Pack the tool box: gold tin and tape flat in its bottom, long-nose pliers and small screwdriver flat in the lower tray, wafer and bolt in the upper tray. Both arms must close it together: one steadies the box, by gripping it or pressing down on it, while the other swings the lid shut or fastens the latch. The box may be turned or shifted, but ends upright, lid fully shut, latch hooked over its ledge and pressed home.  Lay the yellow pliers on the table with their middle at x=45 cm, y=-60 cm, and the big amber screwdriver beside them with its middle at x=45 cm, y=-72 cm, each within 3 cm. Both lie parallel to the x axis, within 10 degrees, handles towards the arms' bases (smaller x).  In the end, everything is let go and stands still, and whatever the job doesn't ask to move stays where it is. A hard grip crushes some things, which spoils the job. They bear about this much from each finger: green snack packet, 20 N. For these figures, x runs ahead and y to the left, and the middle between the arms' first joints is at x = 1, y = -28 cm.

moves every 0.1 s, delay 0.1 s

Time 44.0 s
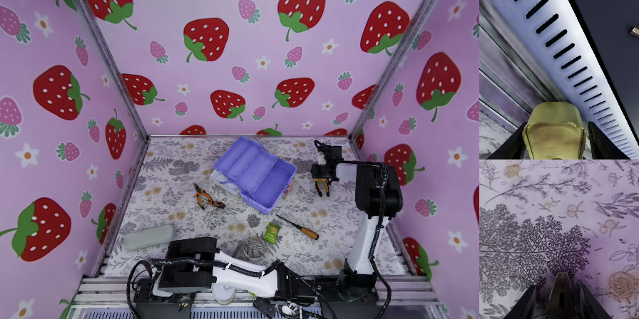C551 R596722410496581558600500507045 L527720276500600500445500416064

R500506494497500500500
R499506494497500500500 L499500500500500500475
R500506494497500500500 L500500500500500500475
R500506494497500500500 L499500500500500500485
R500506494497500500500 L499500500500500500485
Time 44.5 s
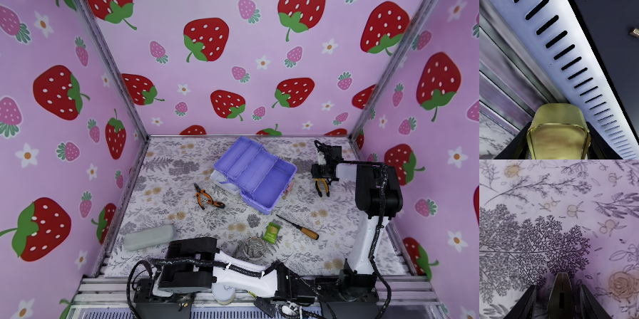C551 R596722410496581558600500507045 L527720276500600500445500417055

R500506494497500500500 L499500500500500500485
R500506494497500500500 L498498501
R500506494497500500500 L497496501500500502490
R500506494497500500500 L496490500
R500506494497500500500 L496484500
R500506494497500500500 L496477500
R500506494497500500500 L499469500
R500506494497500500500 L506463500
R500506494497500500500 L511459500500500495490
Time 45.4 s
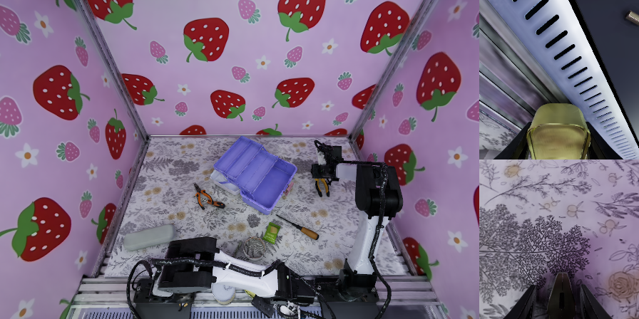C551 R596722410496581558600500507045 L525718276495600500445498417055

R500506494497500500500 L510465500500500494490
R500506494497500500500 L505473500500500495490
R500506494497500500500 L503479501500500496490
R500506494497500500500 L503481501500500497490
R499506494497500500500 L504481500500500496490
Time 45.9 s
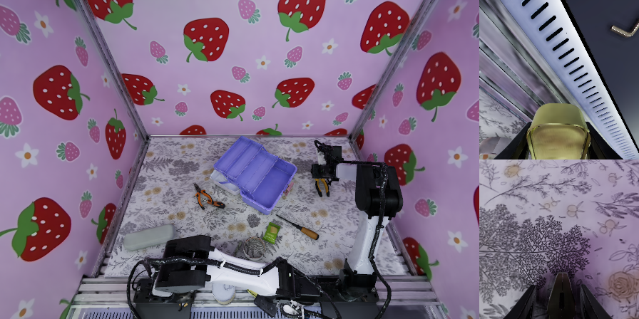C551 R596722410496581558600500507045 L526713276497600500445499417055

R499506494497500500500 L505482500500500496490
R500506494497500500500 L506483500500500496490
R500506494497500500500 L505488500500500497490
R500506494497500500500 L502495500
R500506494497500500500
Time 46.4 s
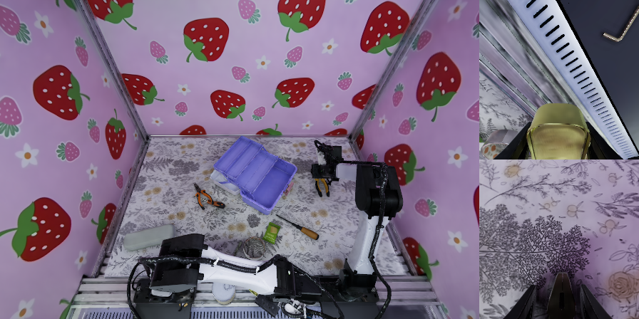C551 R596722410496581558600500507046 L527709276501600500445500417055

R500506494497500500500
R500506494497500500500
R500506494497500500500
R500506494497500500500
R500506494497500500500
R500506494497500500500
R500506494497500500500 L506492509494500497490
R500506494497500500500 L511483518487501495490
R499496490494500500500 L520471536482500490490
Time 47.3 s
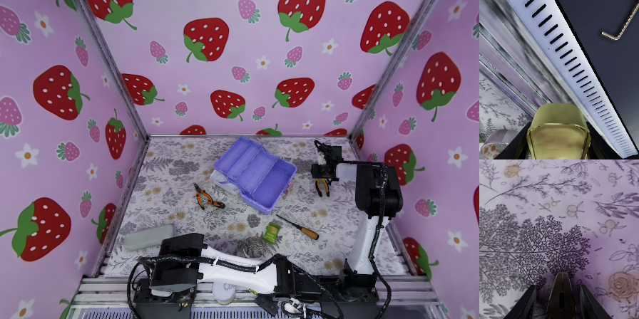C551 R596722410496581558600500507046 L528708277500600497445498417055

R498486486492500500500 L525462548480499486490
R498468483491498499500 L527457558481500481490
R497451483492497498500 L526457563482501479490
R489447464491488495500 L525460567484502478490
R482444450492479492500 L525465569486502477490
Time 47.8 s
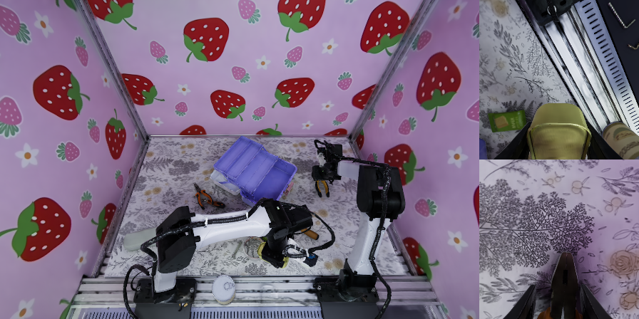C551 R595720403495588547600500509046 L537692304523595480452493413055

R476450431490473491500 L524473570488503477490
R473461419487470490500 L522477571490503476490
R474470414484469490500 L522481575494503474490
R476474414484469490500 L522484579497502471490
R478474415484469490500 L517497578500502472490
